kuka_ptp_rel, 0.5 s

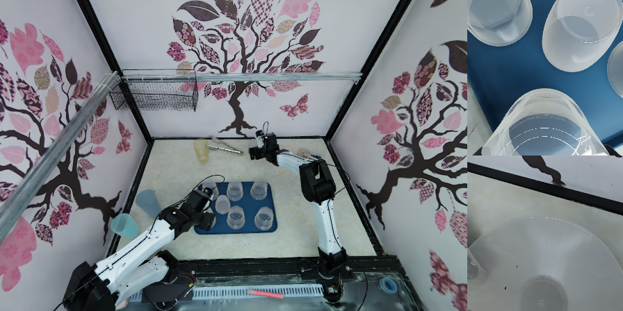R joints 20 135 100 -3 -1 0, 595 -92 68, 74 28 -61, 35 -94 -1, 90. L joints -39 55 35 -41 -5 -9, 197 178 100, 44 -21 -87, -45 -89 -1, 69. Camera -132 69 878, 64 -2 -76, -3 -100 1

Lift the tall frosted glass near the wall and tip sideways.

R: PTP_REL {A1 -0.03, A2 2.01, A3 2.12, A4 0.00, A5 -0.06, A6 0.03}
R: GRIP(90.4)
L: PTP_REL {A1 -0.21, A2 0.50, A3 -1.16, A4 0.59, A5 -0.23, A6 -0.09}
L: GRIP(28.5)
